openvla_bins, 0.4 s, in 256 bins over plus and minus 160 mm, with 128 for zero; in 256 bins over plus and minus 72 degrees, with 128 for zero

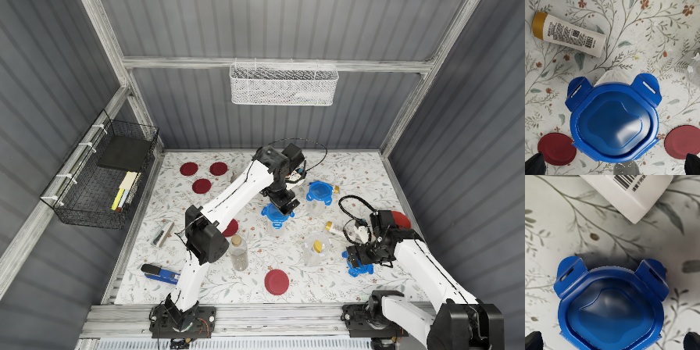R 355 292 845, -5 50 87, 98 -13 13, 94. L 55 93 810, 13 54 83, 63 61 -49, 96. Camera 893, 1 -63 -78

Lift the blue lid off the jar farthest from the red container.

128 128 128 128 128 128 254 130 149 154 126 126 128 255
